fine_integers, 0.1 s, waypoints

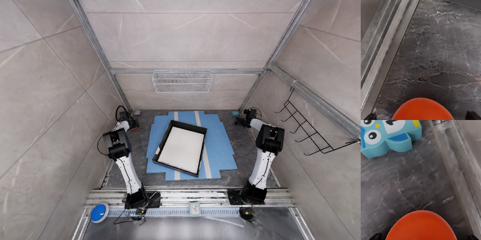R 564 -498 18, 58 -19 -79, -31 -95 0, 80. L 547 507 30, 54 19 -82, 34 -94 0, 79. Camera -42 90 799, 64 -2 -77, -3 -100 0
56372,-49790,1846,28452,-4588,9686,7955,54745,50672,3010,-28599,-4976,-9104,7869

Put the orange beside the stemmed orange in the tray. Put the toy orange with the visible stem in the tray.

56607,-49917,1938,28332,-4618,9863,7895,54629,50514,2627,-28641,-4885,-9134,7890
